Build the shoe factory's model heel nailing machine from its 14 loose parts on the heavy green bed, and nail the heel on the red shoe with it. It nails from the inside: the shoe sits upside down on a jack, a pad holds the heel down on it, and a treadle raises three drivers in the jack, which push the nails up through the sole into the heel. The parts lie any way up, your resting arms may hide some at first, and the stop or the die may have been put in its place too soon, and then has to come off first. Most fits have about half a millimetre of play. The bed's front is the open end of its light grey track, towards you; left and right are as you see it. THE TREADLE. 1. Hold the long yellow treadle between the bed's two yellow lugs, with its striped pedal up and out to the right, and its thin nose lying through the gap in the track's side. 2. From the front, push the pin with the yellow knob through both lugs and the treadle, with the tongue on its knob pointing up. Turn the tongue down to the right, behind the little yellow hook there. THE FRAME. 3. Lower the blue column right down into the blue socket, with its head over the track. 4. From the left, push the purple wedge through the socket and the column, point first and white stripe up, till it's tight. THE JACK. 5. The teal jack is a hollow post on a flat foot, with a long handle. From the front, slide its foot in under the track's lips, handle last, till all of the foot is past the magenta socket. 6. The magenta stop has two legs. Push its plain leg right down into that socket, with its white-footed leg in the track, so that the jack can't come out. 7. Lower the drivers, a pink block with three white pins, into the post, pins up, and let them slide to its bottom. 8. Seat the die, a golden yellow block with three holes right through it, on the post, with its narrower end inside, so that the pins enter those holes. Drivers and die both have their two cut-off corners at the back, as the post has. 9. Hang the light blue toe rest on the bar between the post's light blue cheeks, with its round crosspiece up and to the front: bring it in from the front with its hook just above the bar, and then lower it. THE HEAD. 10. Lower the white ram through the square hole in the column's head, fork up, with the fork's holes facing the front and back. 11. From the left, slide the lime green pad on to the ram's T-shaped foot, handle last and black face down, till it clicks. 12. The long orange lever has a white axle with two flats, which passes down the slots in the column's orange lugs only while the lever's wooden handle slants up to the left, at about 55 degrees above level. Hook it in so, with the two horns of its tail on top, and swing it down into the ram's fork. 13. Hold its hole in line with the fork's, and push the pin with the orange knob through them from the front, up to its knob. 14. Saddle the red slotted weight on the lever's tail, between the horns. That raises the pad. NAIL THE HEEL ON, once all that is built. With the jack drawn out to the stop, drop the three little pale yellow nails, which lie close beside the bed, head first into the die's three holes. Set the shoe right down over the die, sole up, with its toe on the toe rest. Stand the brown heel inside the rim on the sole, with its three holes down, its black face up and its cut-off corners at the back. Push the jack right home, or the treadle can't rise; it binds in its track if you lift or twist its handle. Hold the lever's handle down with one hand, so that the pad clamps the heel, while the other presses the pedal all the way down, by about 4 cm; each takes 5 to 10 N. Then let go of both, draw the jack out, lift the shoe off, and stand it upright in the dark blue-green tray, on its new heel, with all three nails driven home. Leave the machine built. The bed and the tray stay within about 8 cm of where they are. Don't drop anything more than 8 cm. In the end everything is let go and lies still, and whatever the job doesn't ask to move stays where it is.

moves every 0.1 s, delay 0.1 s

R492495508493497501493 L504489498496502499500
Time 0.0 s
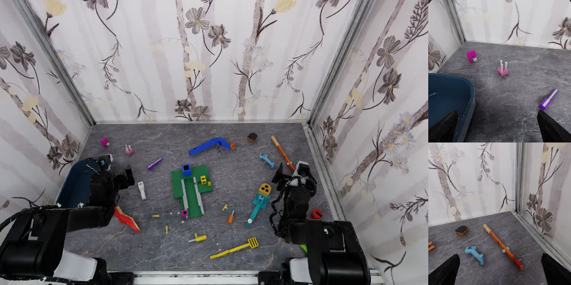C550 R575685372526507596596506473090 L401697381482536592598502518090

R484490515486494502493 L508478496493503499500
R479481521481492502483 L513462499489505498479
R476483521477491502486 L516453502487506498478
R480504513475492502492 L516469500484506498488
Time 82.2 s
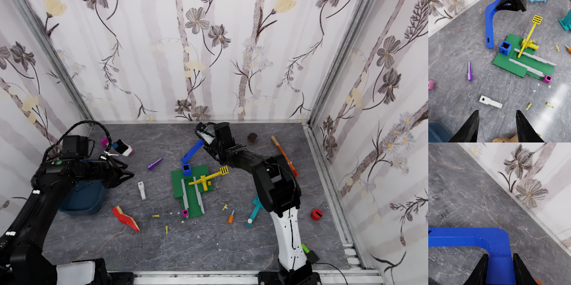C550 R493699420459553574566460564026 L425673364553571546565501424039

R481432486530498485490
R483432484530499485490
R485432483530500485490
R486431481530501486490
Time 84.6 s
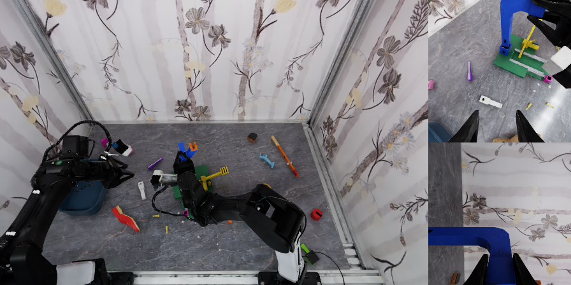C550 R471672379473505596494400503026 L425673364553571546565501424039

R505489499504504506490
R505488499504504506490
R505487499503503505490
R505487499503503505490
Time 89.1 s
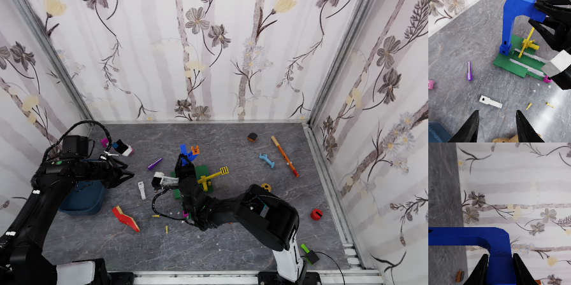C550 R472674378476500597499400500026 L425673364553571546565501424039

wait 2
R500502500499500499490
R500505500
R500506501498500498490
R500508500498500497490
R501509500498500497490
R501511501498500496490
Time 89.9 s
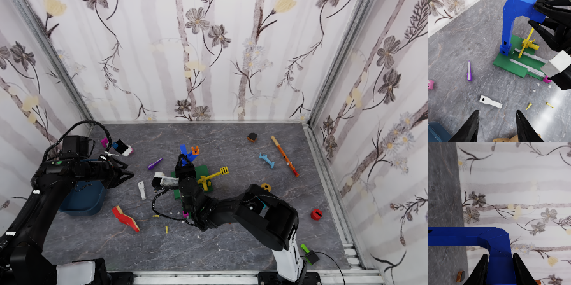C550 R472674378476500597499400500026 L425673364553571546565501424039

R501513501498500496490
R501515501497500496490
R501516500497500496490
R501517500497500496490
R501518500497500496490
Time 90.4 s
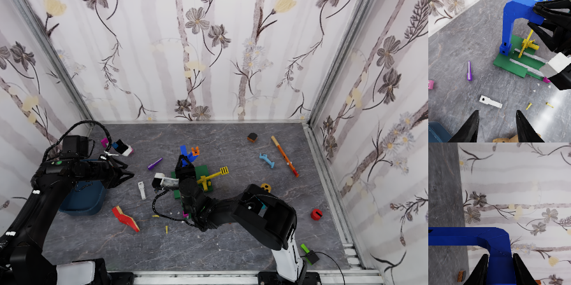C550 R472675378476500597499400500026 L425673364553571546565501424039

R501519500497500495490
R501520500497500495490
R501519500497500495490
R501520500497500495490
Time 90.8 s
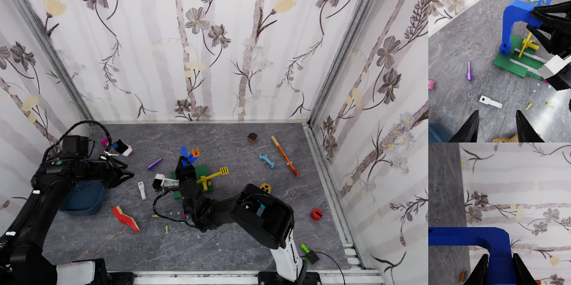C550 R472678378476501597499400500026 L425673364553571546565501424039

R501521500497500495490
R501520500497500495490
R501521500497500495490
R502520499497500495490
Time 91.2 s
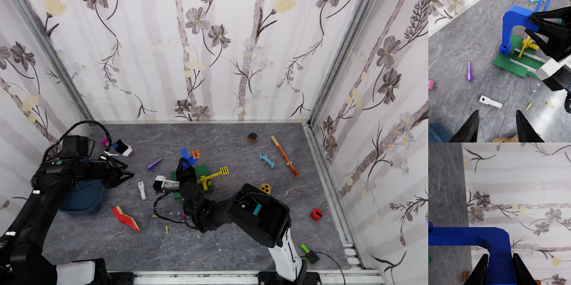C550 R472680378476501597499400501026 L425673364553571546565501424039

R502520499497500494490
R502521499497500494490
R501522500497500494490
R501523500497500494490
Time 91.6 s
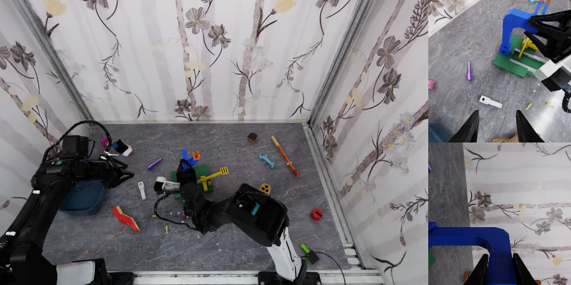C550 R472682378476501597500400500026 L425673364553571546565501424039

R501523499497500493490
R502522499497500494490
R502520499497500494490
R502519499496500493490
